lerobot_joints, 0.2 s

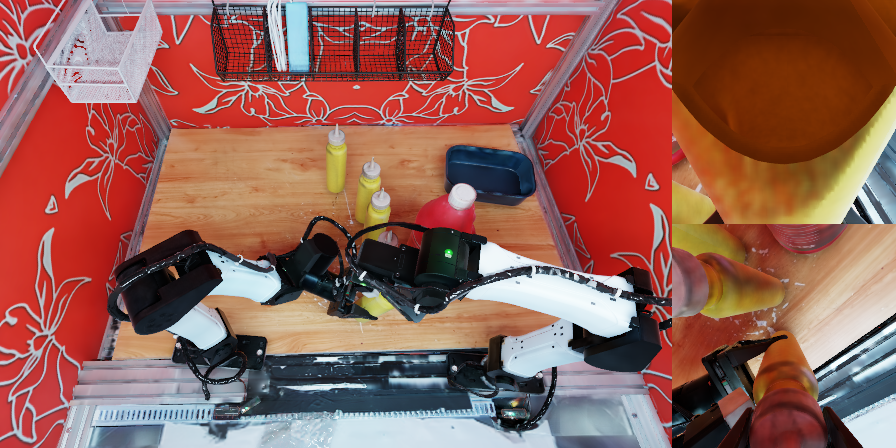R joints 79 82 85 -83 15 116, 91 -57 214, 26 8 -96, -60 -77 -23, 42. L joints -52 85 23 29 44 26, 104 -29 93, -18 -90 -39, -98 21 -3, 49. Camera -165 44 871, 51 3 -86, 8 -100 1
{"right_j1.pos": 78.6, "right_j2.pos": 82.5, "right_j3.pos": 84.7, "right_j4.pos": -83.4, "right_j5.pos": 14.7, "right_j6.pos": 116.5, "right_grip.pos": 45, "left_j1.pos": -52.3, "left_j2.pos": 85.0, "left_j3.pos": 23.4, "left_j4.pos": 28.6, "left_j5.pos": 43.5, "left_j6.pos": 26.1, "left_grip.pos": 52}

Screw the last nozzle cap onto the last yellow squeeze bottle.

{"right_j1.pos": 78.2, "right_j2.pos": 82.6, "right_j3.pos": 86.1, "right_j4.pos": -84.3, "right_j5.pos": 13.9, "right_j6.pos": 118.8, "right_grip.pos": 66, "left_j1.pos": -52.2, "left_j2.pos": 85.0, "left_j3.pos": 23.5, "left_j4.pos": 28.0, "left_j5.pos": 43.4, "left_j6.pos": 26.3, "left_grip.pos": 48}
